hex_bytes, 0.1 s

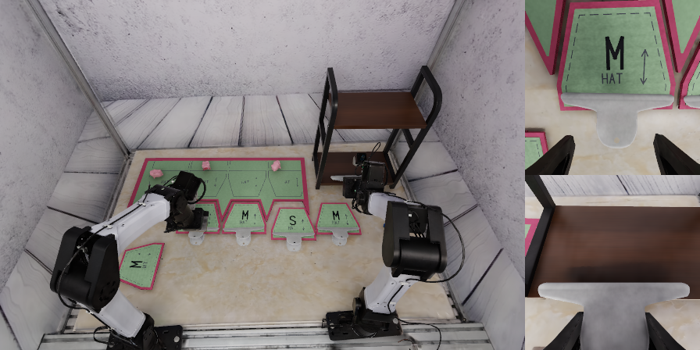R 302 813 595, 1 67 75, 100 0 -1, 49. L -255 820 435, 0 98 20, 100 1 -3, 72. Camera 892, -2 79 62, 100 3 0

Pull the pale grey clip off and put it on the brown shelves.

8557E48688008008009897CE7FE83D7F27488172A1
